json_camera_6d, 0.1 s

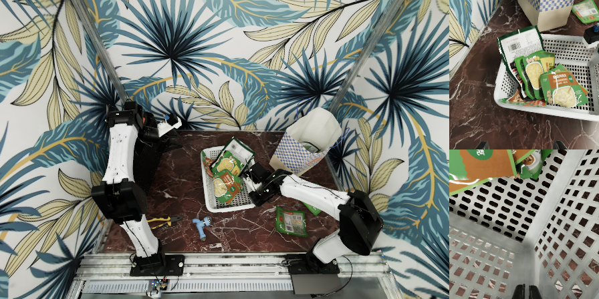R 143 222 838, -13 48 87, 81 -45 37, 3. L -186 -35 749, 74 15 66, 32 78 -54, 49. Camera 880, 2 -62 -78
{"right": {"position": [0.143, 0.222, 0.838], "rotation": [-0.566, -0.755, 0.330, 0.814, -0.449, 0.369], "gripper": 0.003}, "left": {"position": [-0.186, -0.035, 0.749], "rotation": [0.598, -0.605, -0.526, 0.317, 0.781, -0.538], "gripper": 0.049}}

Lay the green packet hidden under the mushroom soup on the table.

{"right": {"position": [0.138, 0.196, 0.809], "rotation": [-0.560, -0.756, 0.338, 0.819, -0.445, 0.363], "gripper": 0.010}, "left": {"position": [-0.186, -0.035, 0.749], "rotation": [0.598, -0.605, -0.525, 0.317, 0.780, -0.539], "gripper": 0.050}}
